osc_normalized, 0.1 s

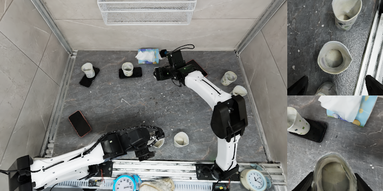R 501 -29 112, 48 44 -76, 41 -88 -25, 57. L 119 24 114, 16 -53 -83, -95 -31 2, 91. Camera 23 36 842, 42 3 -91, 2 -100 -2

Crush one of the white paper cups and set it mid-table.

[0.003, -0.001, -0.103, -0.057, -0.015, 0.012, -0.13, 0.005, 0.004, 0.002, 0.000, 0.000, 0.000, -1.00]
